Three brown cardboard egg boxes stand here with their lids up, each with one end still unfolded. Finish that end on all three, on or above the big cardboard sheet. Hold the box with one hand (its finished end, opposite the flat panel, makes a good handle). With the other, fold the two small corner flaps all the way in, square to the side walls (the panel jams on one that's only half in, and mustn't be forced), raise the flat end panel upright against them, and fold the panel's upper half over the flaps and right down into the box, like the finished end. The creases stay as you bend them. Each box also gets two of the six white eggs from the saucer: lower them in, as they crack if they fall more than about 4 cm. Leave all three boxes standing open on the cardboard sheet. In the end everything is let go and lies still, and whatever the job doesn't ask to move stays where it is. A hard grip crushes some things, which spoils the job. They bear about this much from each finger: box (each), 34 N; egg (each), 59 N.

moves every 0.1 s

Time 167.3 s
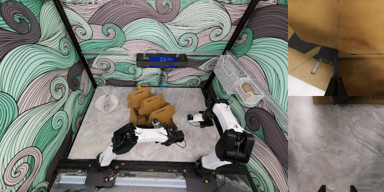C549 R599686345498600502504498600039 L523701339478576562591493541006

R511496498 L484504504501499509500
R508496498 L484505504501499509500
R506496497 L484506504501499509500
R505496497 L484506504501499509500
R505496497 L484506504501499509500
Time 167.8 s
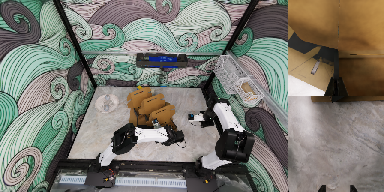C549 R600686346498600502505498600039 L523701340478576562591493541006

R505496497 L484505504501499509500
R504496496 L484505504501499509500
R503498495 L485504503501499508500
R501499495 L488502502500500507500
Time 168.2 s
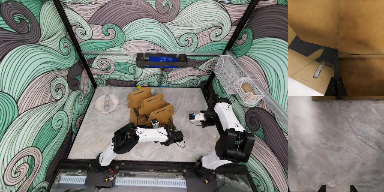C549 R601685346499600501504499600039 L521703341474574562591497542006

R500500496 L492499500500500504500
L496498500
L498499500
hold
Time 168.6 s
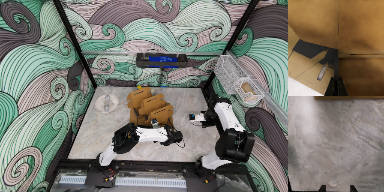C549 R602685345499600500504500600039 L519703341472573562591499542006

hold
hold
hold
L501499500500500500540
L501499500500500500540
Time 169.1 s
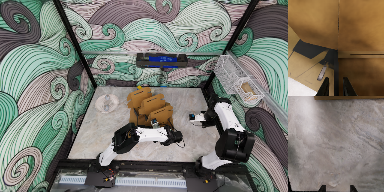C549 R602685345499600500504500600039 L519703341472573562591500542033

L501499499500500500523
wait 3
L502496499500500498500
L503493499501500497500
L503483498502501494500
L504473496502502491500
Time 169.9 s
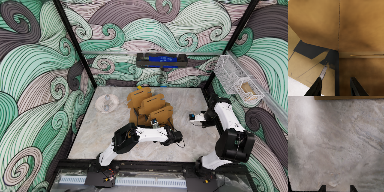C549 R602685345499600500504500600039 L519702341472573562591500542045

L498463492505504487500
L492458489507506484500
L480467487509509485500
L476477487511511485500
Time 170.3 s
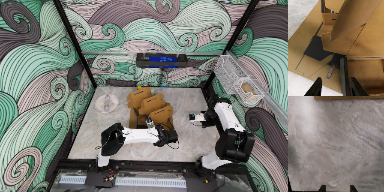C549 R602685345499600500504500600039 L511692338482572567592488538045

L480487491510510488500
L481492499509510489500
L482494506508510490500
L475496508508510491500
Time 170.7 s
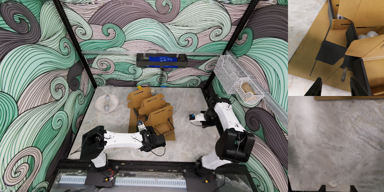C549 R602685345499600500504500600039 L499692335491568573594481529045

L476494517505508492500
L478494526503507494500
L480495531501506496500
L492497520500507496500
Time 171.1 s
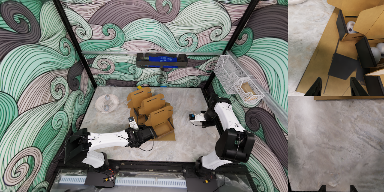C549 R602685345499600500504500600039 L487692342493566575594480527045

L494498520498508497500
L493499524497508497500
L485500531496507498500
L490499525497508497500
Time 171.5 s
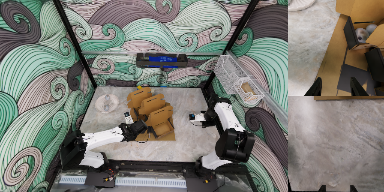C549 R602685345499600500504500600039 L478693351490569571595484529045

L494498524497510497500
L493498527497510497500
L487497533498508497500
L493496527499509497500
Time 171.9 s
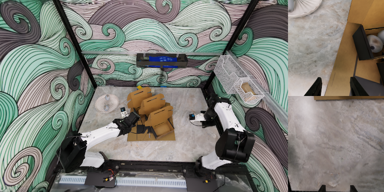C549 R602685345499600500504500600039 L469694359489574567595488529045

L495496528499510497500
L494496531499510497500
L488496538499509498500
L496492534501509497500
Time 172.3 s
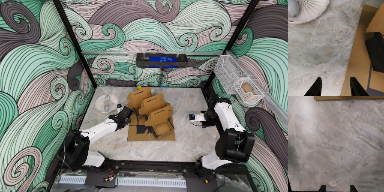C549 R602685345499600500504500600039 L460697366487578561596494528045

L498489537503510496500
L495488539503510496500
L488489544502508497500
L493489539503508497500
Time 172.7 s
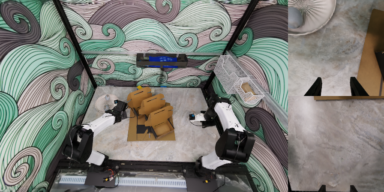C549 R602685345499600500504500600039 L453698374487581557596497527045

L494489539504509498500
L491490540503509498500
L485490545503508498500
L490489539504507498500
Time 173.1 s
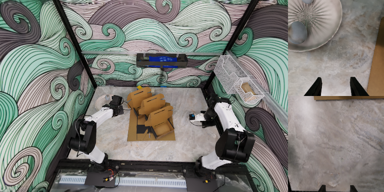C549 R602685345499600500504500600039 L445698384487583554597499525045

L490490537503509499500
L488492538502509499500
L482493543501509500500
L486493536502508499500
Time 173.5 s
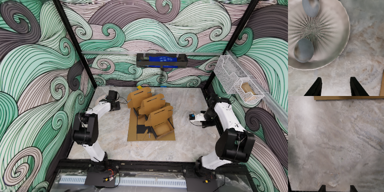C549 R602685345499600500504500600039 L439698392486584552597502523045

L487493535501509499500
L486494536501510499500
L481494542500510499500
L485495535501509499500
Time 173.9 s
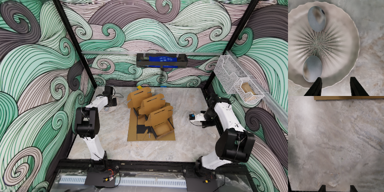C549 R602685345499600500504500600039 L430699402486587548598505519045

L486496534500510499500
L486497534500511499500
L483497540500511499500
L485497533501510499500
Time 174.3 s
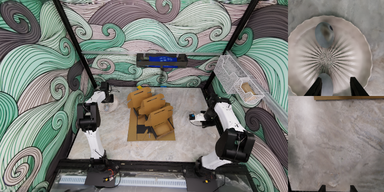C549 R602685345499600500504500600039 L422700412487588545599507514045

L488497529501509499500
L492497525501509498500
L494496526501509498500
L494497523502508498500
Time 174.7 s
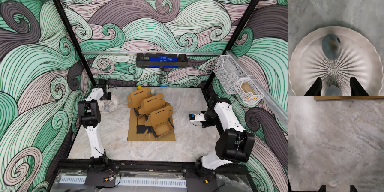C549 R602685345499600500504500600039 L417700418488590542599509509045

L496497519502507498500
L499497517502506497500
L500496517503506497514
L500496518504505497514
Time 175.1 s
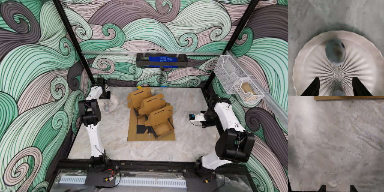C549 R602685345499600500504500600039 L414701420489591540599509507052

L500497517504505497508
L499497518504505498500
L500496517504505498500
L502496515505504497500
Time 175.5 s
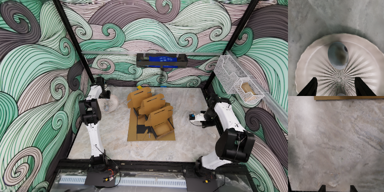C549 R602685345499600500504500600039 L413701422489591539599509505059

L503495513505504497500
L504495512505503497500
L504495513506503497500
L504495513506503497500
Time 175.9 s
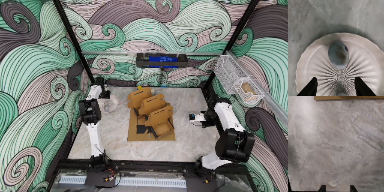C549 R602685345499600500504500600039 L413701421490592538599509504059

L504495513506503497500
L503495513506503498500
L502495512505502499500
L501496509504501499500
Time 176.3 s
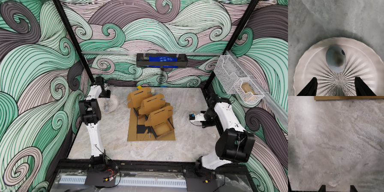C549 R602685345499600500504500600039 L414700424493591542600507502059

L501497505
hold
hold
hold
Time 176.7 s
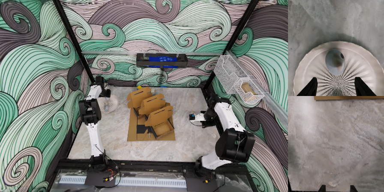C549 R602685345499600500504500600039 L414700425494590544600506502059

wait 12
L499504499
L499507500
L498515503498500500500
L497522507497500500500
L496529511497500500500
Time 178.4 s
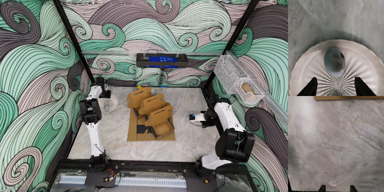C549 R602685345499600500504500600039 L414704425494591541600506502059

L496532513497500500500
L496524512
L497515513
L497506512
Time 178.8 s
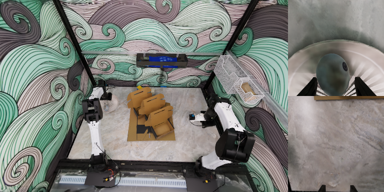C549 R602685345499600500504500600039 L413713426495593537600505502059

L497502513502500501500
L497500511
L498500508
L499502502500500500477
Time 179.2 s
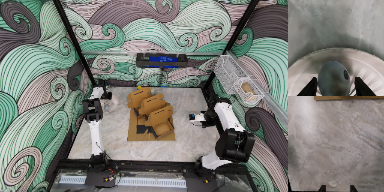C549 R602685345499600500504500600039 L413713429494592539600505502054

L499502502500500500477
L499502502500500500487
L499502502500500500494
L499502502500500500494
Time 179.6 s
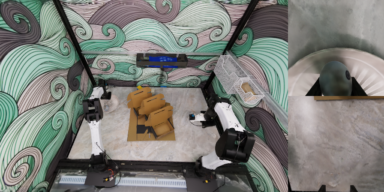C549 R602685345499600500504500600039 L413713429494592539600506502042

L499502502500500500494
L500498501500500500504
L500495499
L500485498502500500500
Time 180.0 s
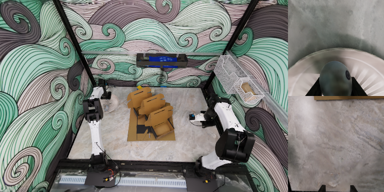C549 R602685345499600500504500600039 L413713429494592539600506502042

L500475497504500501500
L503463493506501501500
L505450490508503502500
L512441482509508503500
L518434480512513504500
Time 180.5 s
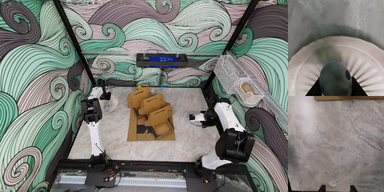C549 R602685345499600500504500600039 L414708423494592538600507499042

L525440475511517504500
L528448476511520503500
L531458478510521503500
L535464476509522503500
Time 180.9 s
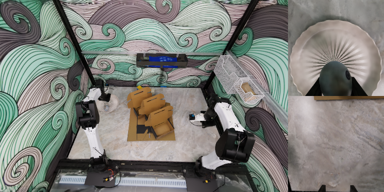C549 R602685345499600500504500600039 L418699413497591541599509487042

L536465474508522503500
L535464474509522503500
L534463474509522503500
L534464472509523503500
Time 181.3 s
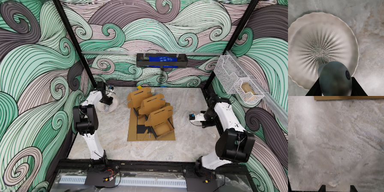C549 R602685345499600500504500600039 L426695403503591541594511468042

L534466472508523502500
L535468469507523502500
L535470466506523502500
L535473463505522502500
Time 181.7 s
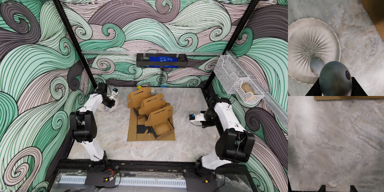C549 R602685345499600500504500600039 L435688392509590542584516449042

L536475462504522502500
L537476462504522502500
L536478463504522502500
L538479463503522502500
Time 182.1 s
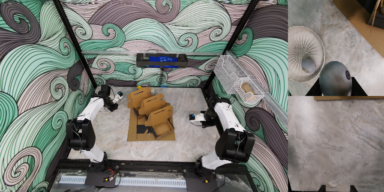C549 R602685345499600500504500600039 L445683382514590541572520433042

L538480463502522502500
L539482463502521502500
L540483462502521502500
L539484462501520503500
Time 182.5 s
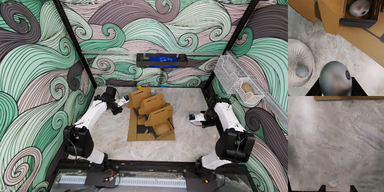C549 R602685345499600500504500600039 L456679373519591538556522420042

L539485463501520503500
L537486464501519504500
L535485465502518504500
L534483465502518504500
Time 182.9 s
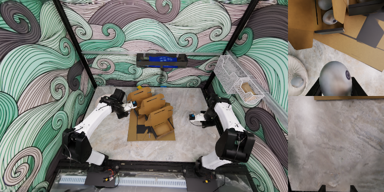C549 R602685345499600500504500600039 L467678364522592532539522411042

L533481466503518504500
L533479467503518503500
L533477468504518503500
L533476468504517502500
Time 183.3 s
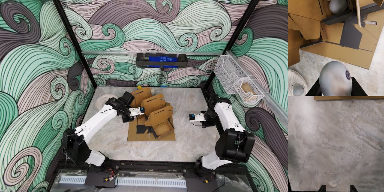C549 R602685345499600500504500600039 L481676353523594526517522404042

L533477468504517502500
L532479468503517503500
L532482469502517503500
L532485469501517504500
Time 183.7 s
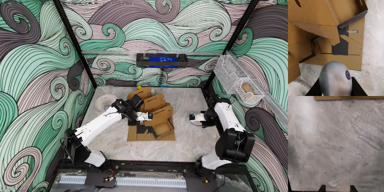C549 R602685345499600500504500600039 L492671344524594523498524403042

L531487469501517504500
L533489470501518504500
L534490473501520505500
L527493479501517504500
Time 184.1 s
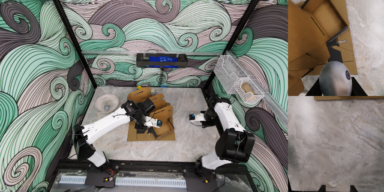C549 R602685345499600500504500600039 L505669336523596518478523405042

L527501488501519505500
L528507494502522505500
L531513503502525505500
L532518508502526505500
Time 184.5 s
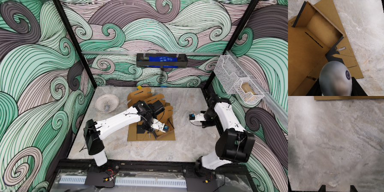C549 R602685345499600500504500600039 L513674336518597513458520411042

L525512508502522503500
L527511510503522501500
L529511511503524500500
L526508509502521499500
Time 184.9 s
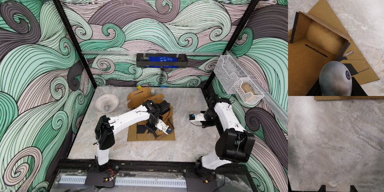C549 R602685345499600500504500600039 L521681340514598511440517422042

L528513510501522501500
L529514510501523502500
L525510508501520501500
L522513506500521502500
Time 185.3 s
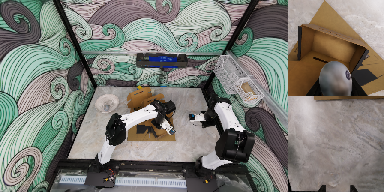C549 R602685345499600500504500600039 L530689346513599509426516435042

L519512504499520503500
L521510505499519502500
L513506500499514502500
L506506496498512502500
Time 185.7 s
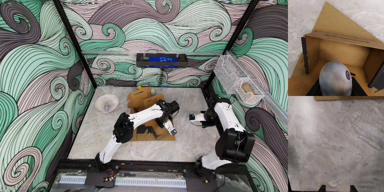C549 R602685345499600500504500600039 L536694349512599509416514447042

L504503495497511502500
L506503497497510502500
L507504497497508502500
L503505495497507502500
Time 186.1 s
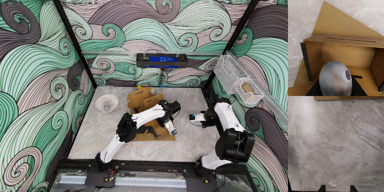C549 R602685345499600500504500600039 L539697351510599508412513454042

L500501493497505502500
L500500493497505502500
L501500493497504501500
L501502493497504502500
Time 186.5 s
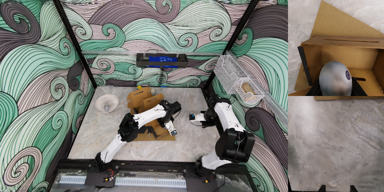C549 R602685345499600500504500600039 L540699352509599507410511457042

L499503492497503502500
L499500492497503501500
L498497492497502501500
L499495492498502500500
